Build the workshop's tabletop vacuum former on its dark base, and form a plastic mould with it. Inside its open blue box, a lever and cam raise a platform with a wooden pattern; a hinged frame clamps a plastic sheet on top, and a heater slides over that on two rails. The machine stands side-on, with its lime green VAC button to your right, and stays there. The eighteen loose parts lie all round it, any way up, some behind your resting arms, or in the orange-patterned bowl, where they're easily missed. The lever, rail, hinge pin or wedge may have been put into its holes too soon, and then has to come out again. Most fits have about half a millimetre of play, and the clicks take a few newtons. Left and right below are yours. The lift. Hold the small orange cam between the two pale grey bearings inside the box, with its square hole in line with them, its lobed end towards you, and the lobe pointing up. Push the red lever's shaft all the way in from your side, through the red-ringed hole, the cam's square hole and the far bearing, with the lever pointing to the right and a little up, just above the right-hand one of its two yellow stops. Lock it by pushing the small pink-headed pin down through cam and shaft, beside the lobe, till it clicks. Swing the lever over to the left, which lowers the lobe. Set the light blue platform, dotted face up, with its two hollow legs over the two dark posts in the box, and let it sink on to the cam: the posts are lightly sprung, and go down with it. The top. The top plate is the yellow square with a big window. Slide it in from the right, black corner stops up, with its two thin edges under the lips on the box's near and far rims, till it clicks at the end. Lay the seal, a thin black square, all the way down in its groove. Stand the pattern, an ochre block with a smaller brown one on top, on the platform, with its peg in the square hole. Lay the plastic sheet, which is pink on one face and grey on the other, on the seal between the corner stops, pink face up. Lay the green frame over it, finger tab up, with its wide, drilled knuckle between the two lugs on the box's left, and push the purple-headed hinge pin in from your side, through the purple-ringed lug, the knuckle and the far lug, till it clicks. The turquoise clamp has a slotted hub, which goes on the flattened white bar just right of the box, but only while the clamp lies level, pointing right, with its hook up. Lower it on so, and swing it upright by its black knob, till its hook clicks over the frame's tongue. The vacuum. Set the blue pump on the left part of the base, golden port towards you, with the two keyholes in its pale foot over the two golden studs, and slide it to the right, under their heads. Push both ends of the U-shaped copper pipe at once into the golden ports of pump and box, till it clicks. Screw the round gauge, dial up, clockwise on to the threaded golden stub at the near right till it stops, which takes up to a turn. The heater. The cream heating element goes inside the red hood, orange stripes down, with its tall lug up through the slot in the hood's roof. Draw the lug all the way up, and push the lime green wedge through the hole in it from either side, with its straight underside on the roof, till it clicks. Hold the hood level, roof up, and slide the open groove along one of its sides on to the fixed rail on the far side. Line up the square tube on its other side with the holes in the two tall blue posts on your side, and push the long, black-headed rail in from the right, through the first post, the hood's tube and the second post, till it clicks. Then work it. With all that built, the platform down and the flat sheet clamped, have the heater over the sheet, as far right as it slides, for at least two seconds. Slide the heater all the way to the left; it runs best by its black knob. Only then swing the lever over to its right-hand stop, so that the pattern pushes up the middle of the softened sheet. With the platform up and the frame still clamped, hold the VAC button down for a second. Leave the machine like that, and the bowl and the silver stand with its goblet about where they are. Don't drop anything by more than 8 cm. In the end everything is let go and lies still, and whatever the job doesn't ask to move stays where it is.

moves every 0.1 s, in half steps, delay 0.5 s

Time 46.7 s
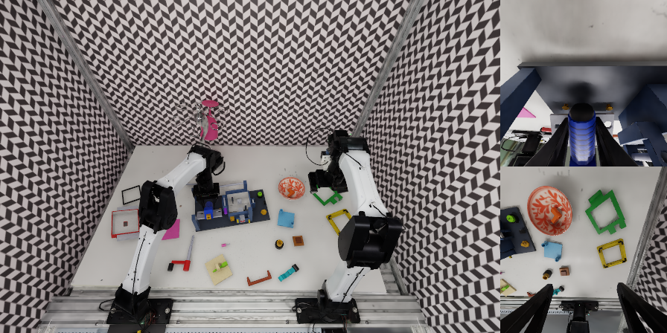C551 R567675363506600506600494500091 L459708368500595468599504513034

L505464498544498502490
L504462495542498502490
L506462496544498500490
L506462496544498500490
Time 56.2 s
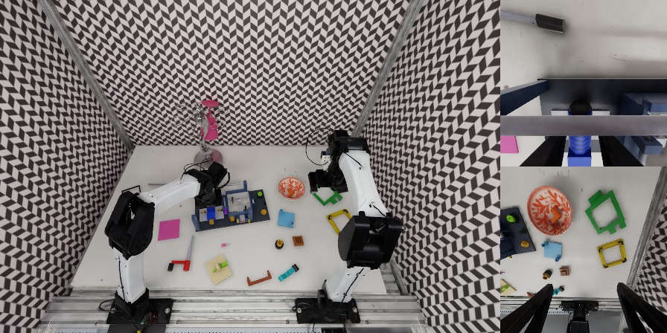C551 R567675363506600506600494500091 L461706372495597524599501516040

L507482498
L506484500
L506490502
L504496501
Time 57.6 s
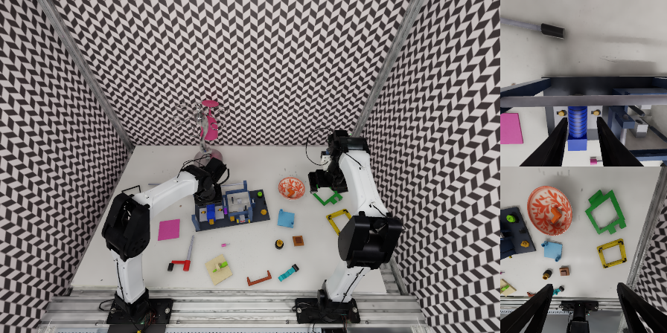C551 R567675363506600506600494500091 L462702371497597524599499516040

L491526495504500506500
L490530503504500506500
L490532503504498506500
L489534502
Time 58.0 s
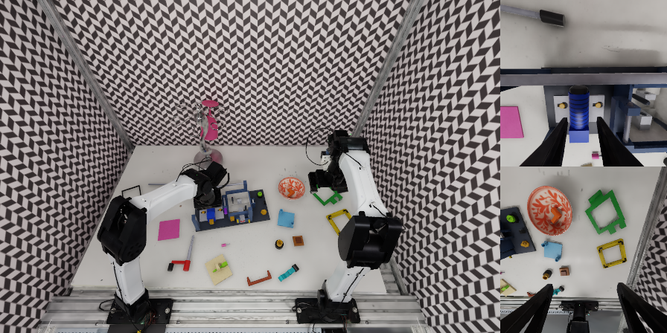C551 R567675363506600506600494500091 L462702366497597523599500515040

L489536502502498505500
L486540504500498506500
L484542503500498506500
L490538503500498506500
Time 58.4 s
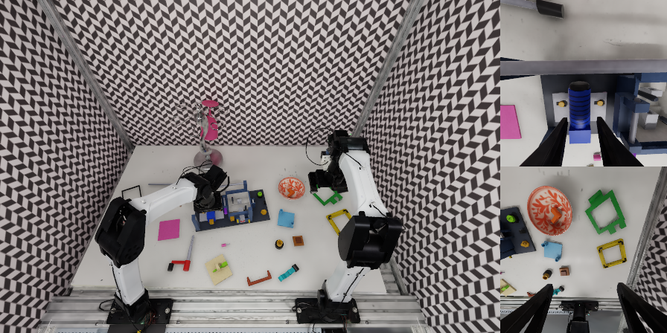C551 R567675363506600506600494500091 L462704365497597524599499514040

L494536498499500508500
L498532499497500508500
L500532500497500508500
L502534501497498508500
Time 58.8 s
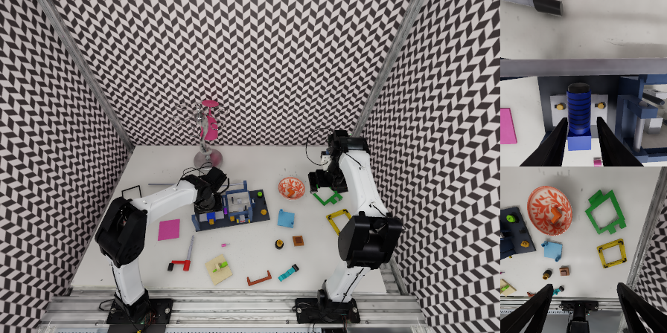C551 R567675363506600506600494500091 L462706365498597525599498514040

L506532502497498508500
L508532503496500505500
L508532501496500505500
L506532500496500505500
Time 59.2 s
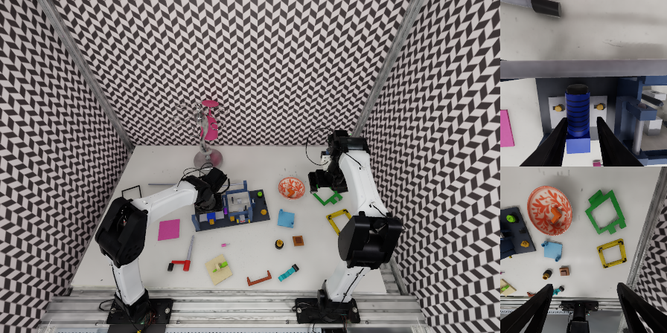C551 R567675363506600506600494500091 L462706365498596526599498514040

L504532499496500505500
L502532501494500504500
L500532500494500504500
L500532500494500504500
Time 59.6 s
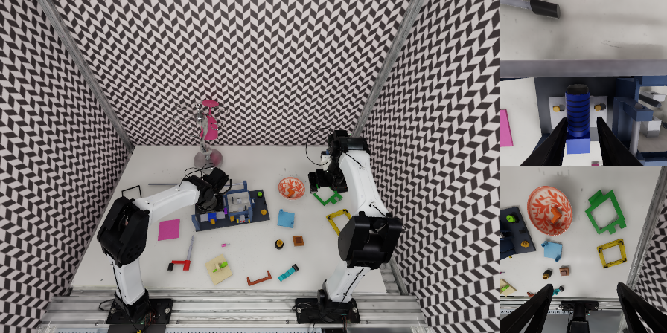C551 R567675363506600506600494500091 L463706366497596527599499515040

L500532500494500504500
L500530500
L503524499
L503510499
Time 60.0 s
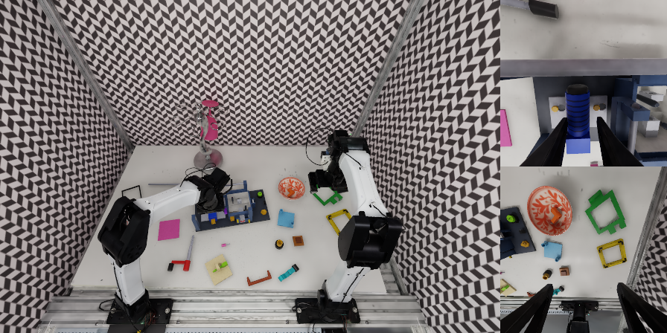C551 R567675363506600506600494500091 L464706366496596527599499515040

L504496501
L502494501
L501494503
L501494503
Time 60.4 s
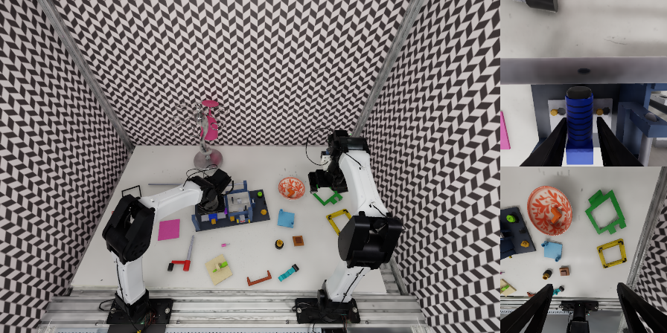C551 R567675363506600506600494500091 L463710366494597525599503515040

L501494503
L501494503
L501494503
L501494503
L501494503
L501494503
R519504494505508498500 L493490502
R541508486508516496500 L487486502
R562516473514526496500 L487470502
R572510468524530498500 L489456501
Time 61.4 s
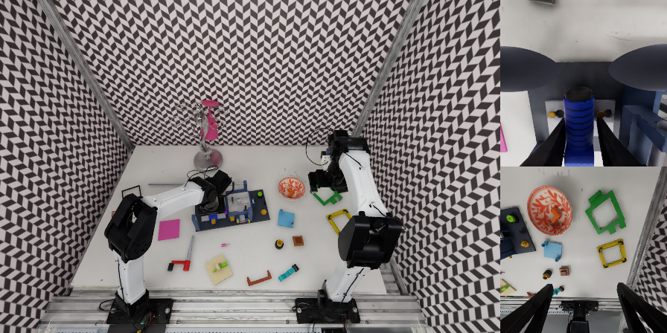C551 R567675363506600506600494500091 L463711366493597524599503515040

R551500480524522498500 L492462499
R545500486525518496500 L496440499
R546508488525518494500 L499418496499504502500
R536512487518516496500 L499422497
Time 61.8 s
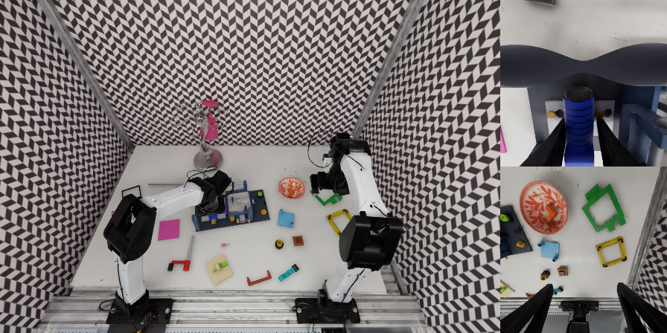C551 R570678361506600504600494496091 L463711365494597525599502515040

R537506490521516494500 L509434474494516506486
R531502496521512494500 L524458447487530514486
R525502494518510496500 L524478443484530516493
R516496501514506496500 L533486435484536516500
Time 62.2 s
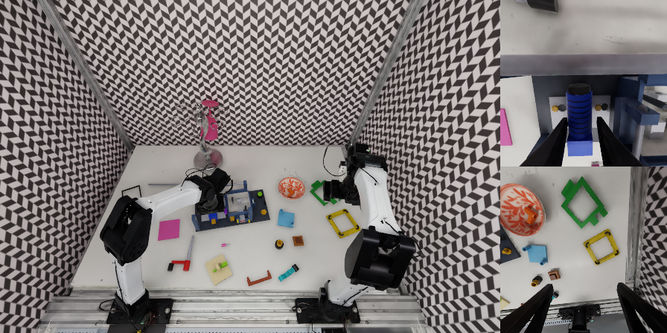C551 R580680355508599511598494483091 L464706366496597526599500515040

R507490511511502498500 L531492434484538516500
R502492511509500499500 L520492448487532514500
R501492509509500499500 L528494444487536514500
R500492506507500498500 L530500438486540516500
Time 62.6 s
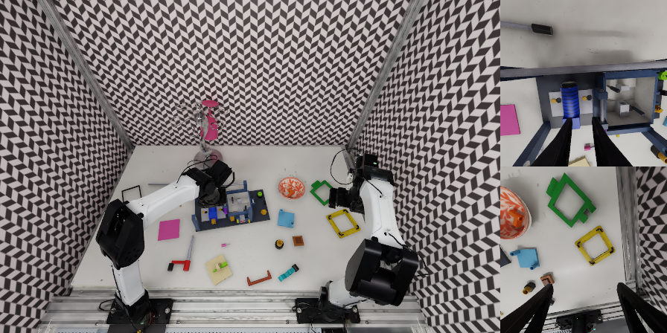C551 R586683350511598515596493474091 L469695365501596529600497507027

R500492506507500498500 L521500450488532515500
R499494504 L526504441488536515500
R499496502 L526508437486540516500
L516510448488532517500
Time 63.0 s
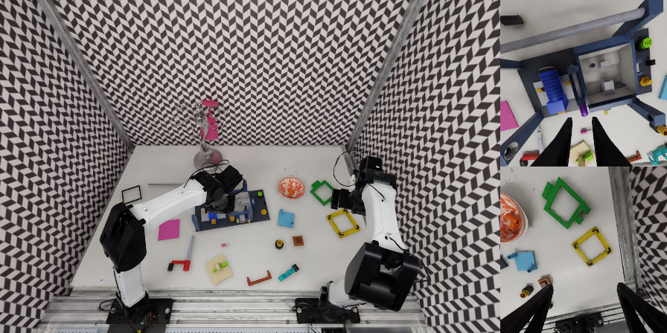C551 R587683350512598518596493472091 L477693357503597525599499490027

L520510441488536517500
L522512436487540519500
L514514448488532517500
L517514438487538519500
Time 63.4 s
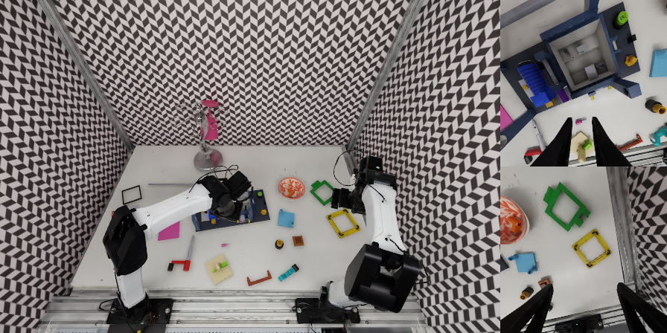C551 R588682351513597520596493472091 L485692349506597522596500473027

L516516434487540519500
L508516446489532520500
L511516436489538520500
L511514432489540520500
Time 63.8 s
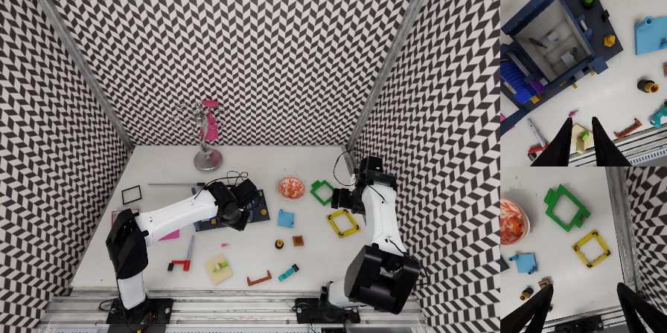C551 R588682351513597521596493472091 L491692341508598519590501456027

L504514446492532518500
L506514439491536520500
L506514432489540520500
L500514445491532520500
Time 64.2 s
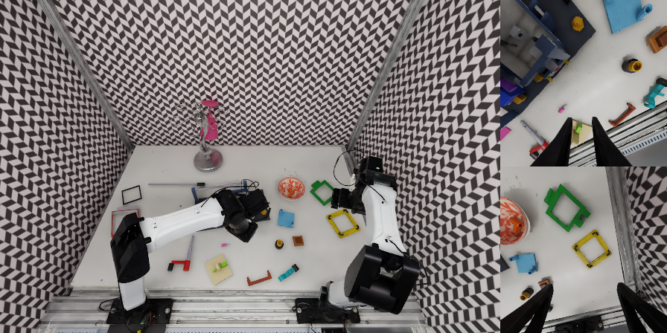C551 R587682351513597521596493472091 L497692332509599515580501440027

L499514436491538520500
L499514430491542520500
L493514445491534520500
L495518435491536520500
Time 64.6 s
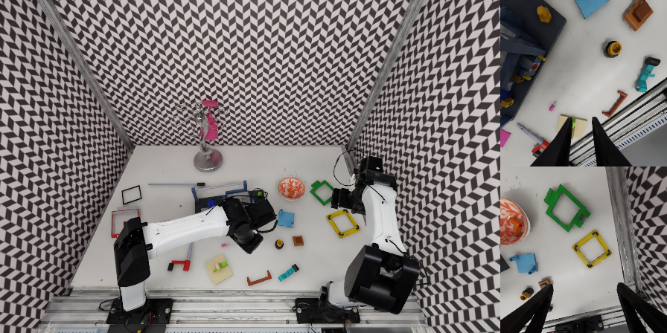C551 R587682351513597521596493472091 L501692323509599511569502427027

L492522436493538521500
L489522446493532521500
L488530447494530519500
L484538461494526519500
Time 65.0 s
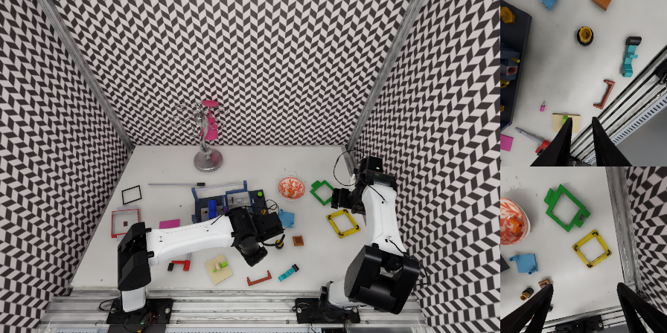C551 R587682351513597521596493472091 L505692312509599508554502416027

L483542464495524520500
L481546468495520520500
L481548481496514518500
L480546491496508518500
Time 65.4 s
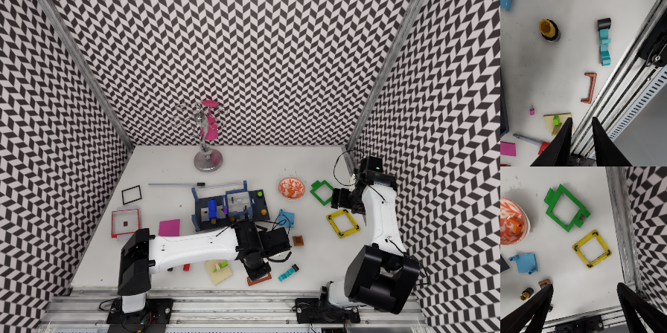C551 R587682351513597521596493472091 L507693303508600504539501408027

L479546499497504516500
L479544499499502516500
L478544501499502516500
L478544501499502516500
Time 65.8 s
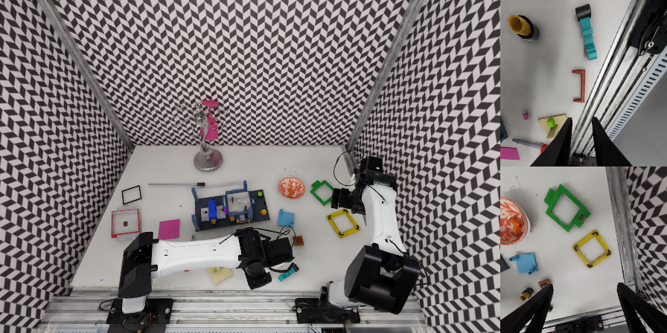C551 R587682351513597521596493472091 L508695297506600502529500404027

L478542503499502516500
L478536503499502516500
L478530503499502516500
L476526502499502516500
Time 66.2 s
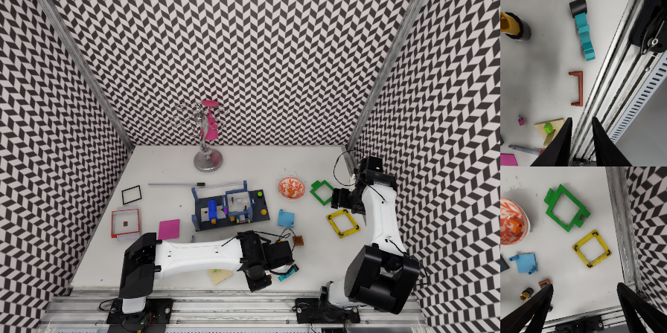C551 R587682351513597521596493472091 L508698297507600502528500404027

L476526502499502516500
L474526502499502516500
L478522501499502515500
L480514502498500512500
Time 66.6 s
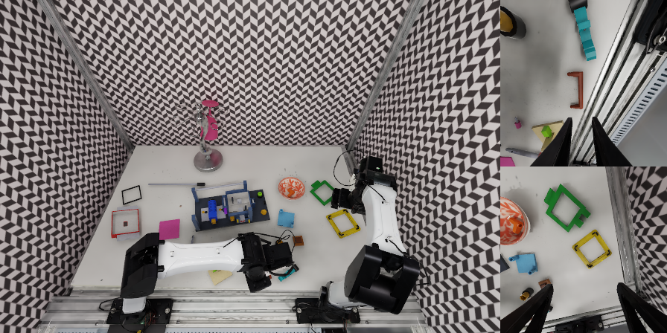C551 R587682351513597521596493472091 L508701297506600502528500404027

L485504501499500508500
L489500501
L496498501
hold
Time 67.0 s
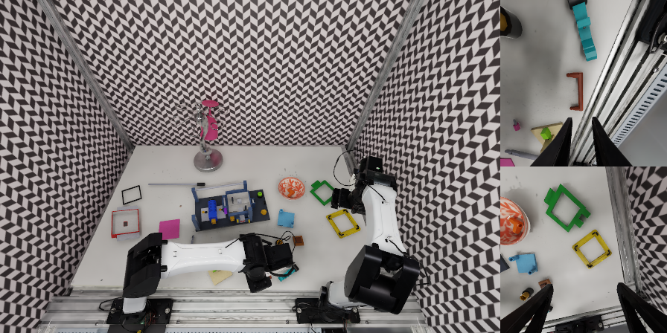C551 R587682351513597521596493472091 L508703297504600501527500404027

hold
hold
L504498501
L504498501
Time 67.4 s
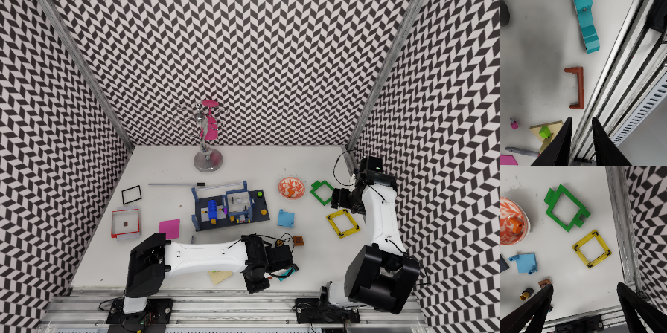C551 R587682351513597521596493472091 L506704296500600501527501404027

L504498501
L504498501
L504498501
L504498501
L503502503
L504506508
L504518508
L504528508
L505538504
L499544502
L499536502
L501532503
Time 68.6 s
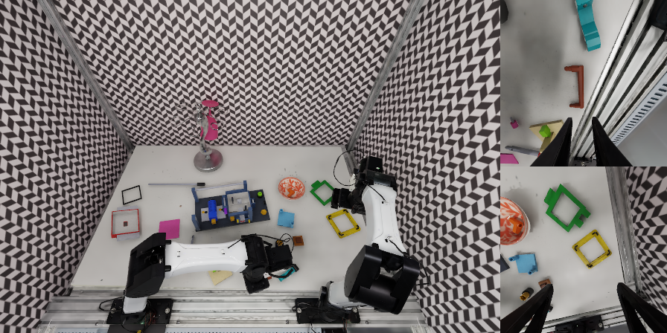C551 R587682351513597521596493472091 L505704297499600500527501404027

L503528503
L501530503
L497526501
L497524501
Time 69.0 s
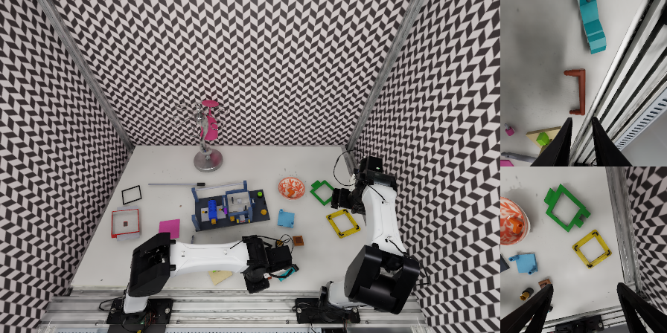C551 R587682351513597521596493472091 L506709297499600500527501404027

L497524501
L499526502
L497528501
L497522501
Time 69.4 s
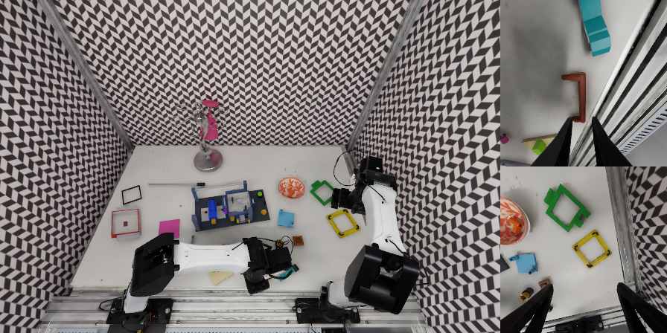C551 R587682351513597521596493472091 L506712297500600500527501404027

L496516501
L497512501
L496510501
L496510501
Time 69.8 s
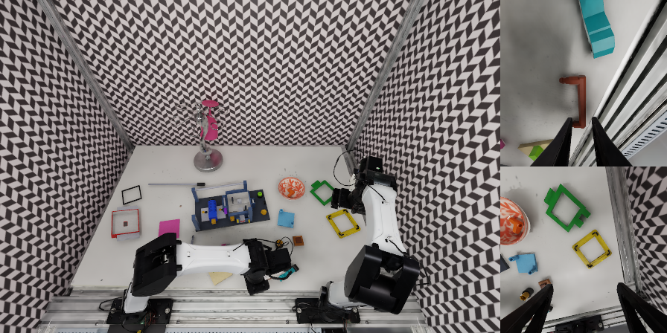C551 R587682351513597521596493472091 L506714297500600501527501404027

L494510500
L496508501
L497506501
hold
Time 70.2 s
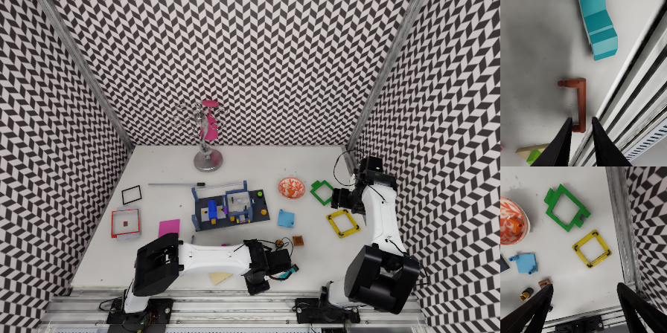C551 R587682351513597521596493472091 L507715297500600501527501404027

hold
L500500500500500500493
L498500499500500500493
L498500499500500500495
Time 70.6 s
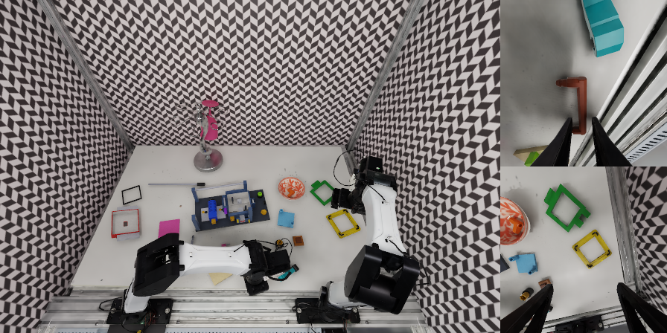C551 R587682351513597521596493472091 L506716297500600500527501404027

hold
hold
hold
L502498501500500500493
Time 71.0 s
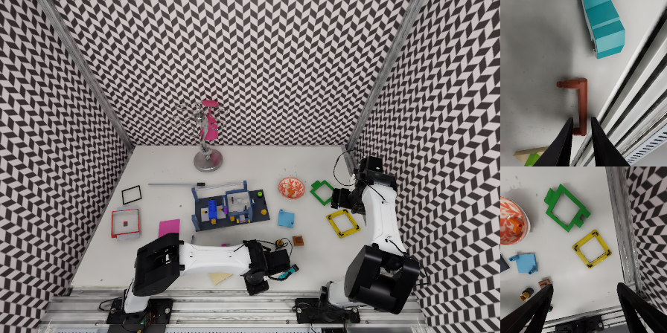C551 R587682351513597521596493472091 L506716297500600501527501404023

L502498501500500500493
hold
hold
hold
hold
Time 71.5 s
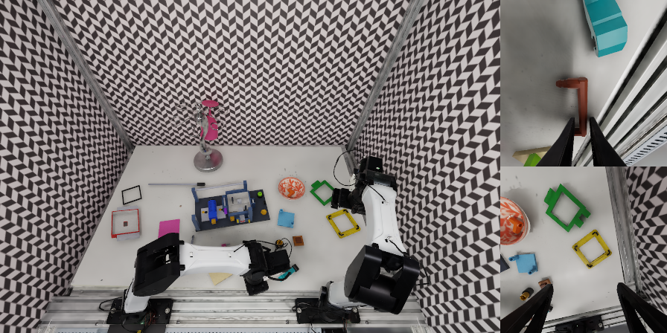C551 R587682351513597521596493472091 L506717297500600500527501404019

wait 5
L500498500500500500487
L500498500500500500487
L498500499500500500492
L498500499500500500492
L498500499500500500492
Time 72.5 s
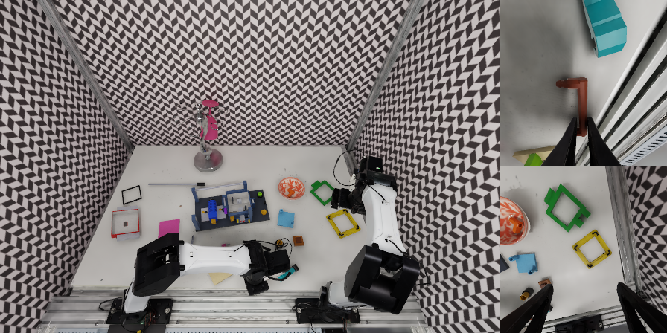C551 R587682351513597521596493472091 L506716297500600501527501404014

L498482499
L496464499
L497448497
L502436494
L502444494
L501456496
L499466497
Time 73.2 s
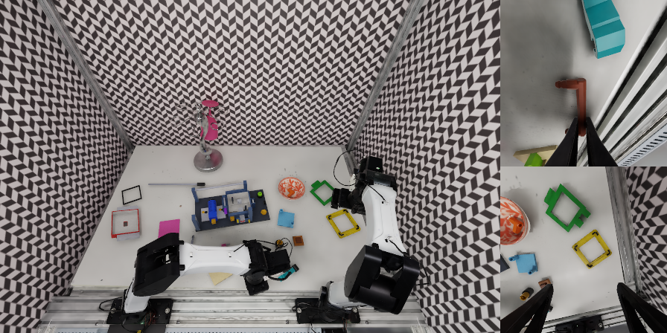C551 R587682351513597521596493472091 L506716297499600500527501404010

L503470497500500494491
L505470498501500492491
L507470498501502492491
L509472499503500492491
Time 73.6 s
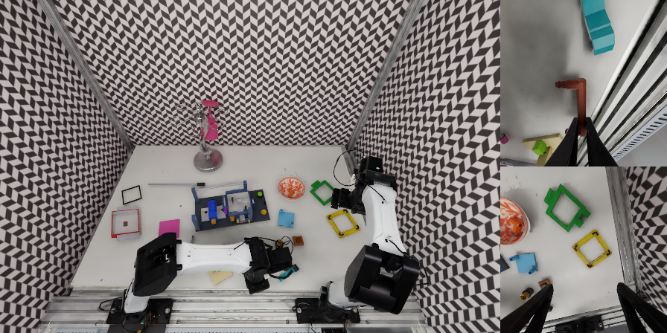C551 R587682351513597521596493472091 L506712297497600500527501404010

L506482500
L504494499
hold
hold
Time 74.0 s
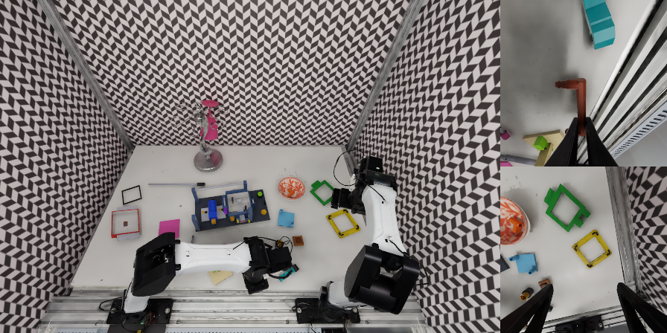C551 R587682351513597521596493472091 L505711297497600500527501404010

hold
hold
hold
hold
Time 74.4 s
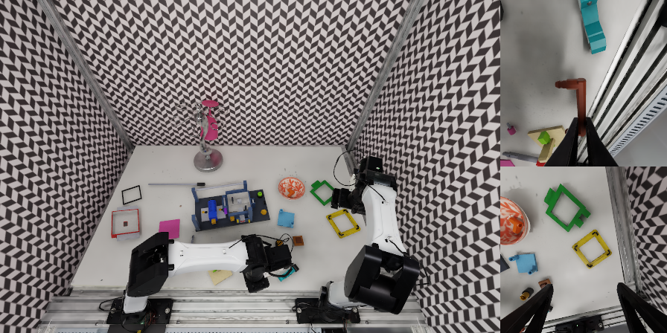C551 R587682351513597521596493472091 L506707297500600501527501404010

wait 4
L491492520
L482480540
L470472564500504500491
L461466582500508500491
L465464572501510498491
L460466567501512496491
L456472565501514498491
L453476564501514498491
L443486567502514501491
L437494567501514503491
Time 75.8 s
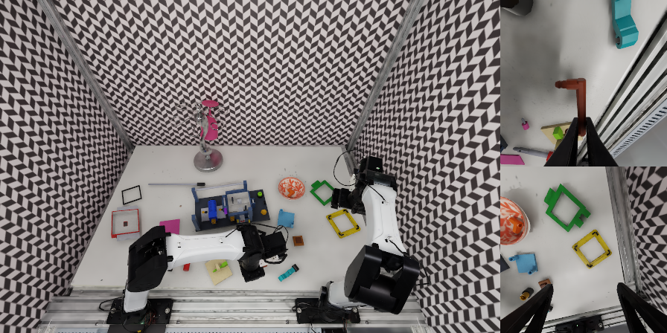C551 R587682351513597521596493472091 L501706306498600500528500404010

L434500562501516503491
L431508559501516503491
L429514558503516503491
L437514555504516501491
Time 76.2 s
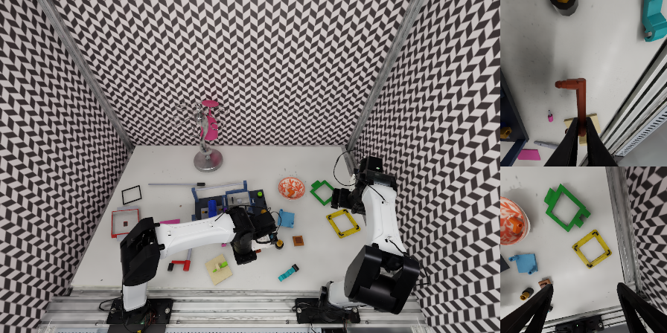C551 R587682351513597521596493472091 L496702317500600501526501403010

L444520553504516499491
L453524545503516497491
L458526536503514497491
L475516525504512495491
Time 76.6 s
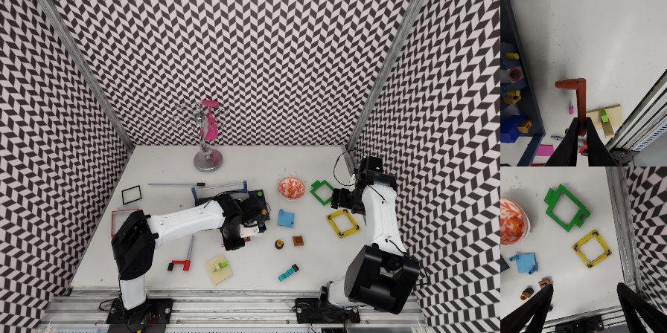C551 R587682351513597521596493472091 L486703327498600500523500403010

L486514523506510496491
L492512525506508496491
L490514524503506497491
L486516523
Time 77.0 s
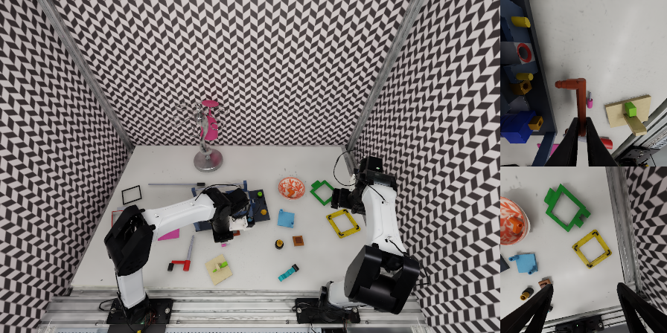C551 R587682351513597521596493472091 L477706334497600500520500402010

L487518514
L490516511
L490516509
L490516511
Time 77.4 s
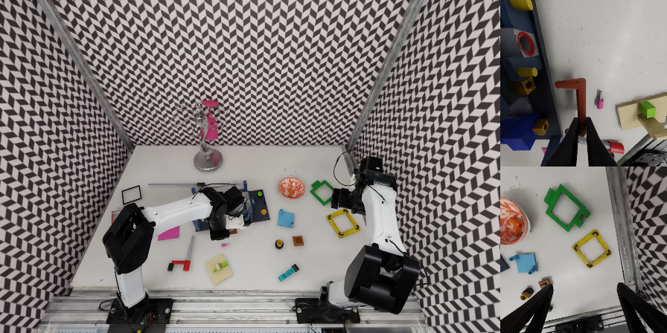C551 R587682351513597521596493472091 L474709338498600501516502401010

L489516513
L490516516
L492514518
L495514515
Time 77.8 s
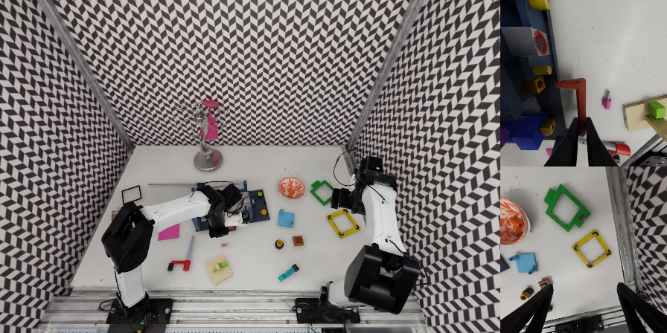C551 R587682351513597521596493472091 L474709340499600503516503401010

L497510514
L501508511
L501508511
L499508510
